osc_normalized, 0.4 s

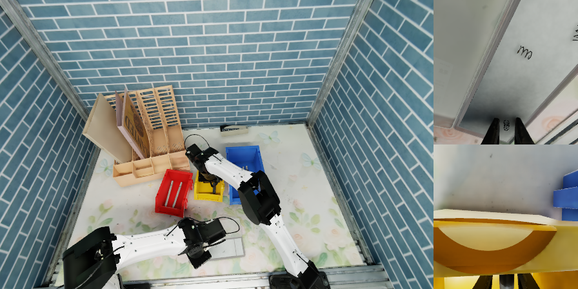R 423 -34 19, 25 -15 -95, -9 -99 14, 24. L 113 38 25, 1 -1 -100, -86 -52 0, 14. Camera -61 -36 888, 62 -2 -79, -6 -100 -2

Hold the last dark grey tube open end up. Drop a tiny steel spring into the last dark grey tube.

[0.001, 0.001, 0.003, 0.003, -0.001, -0.001, 0.95, 0.000, 0.000, 0.000, 0.000, 0.000, 0.000, 0.99]
